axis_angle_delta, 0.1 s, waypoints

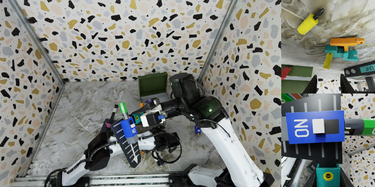R 134 -50 449, -6 93 -36, 75 27 60, 34. L 191 -107 83, 44 17 -88, -42 91 -4, 36. Camera -119 -55 884, 64 -2 -77, -3 -100 0

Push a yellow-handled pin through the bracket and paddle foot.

right position: 0.0 0.0 0.0; rotation: 0.77 -0.25 0.59 0.3; gripper: 0.0
left position: -0.7 0.0 0.4; rotation: -0.44 0.07 0.89 14.5
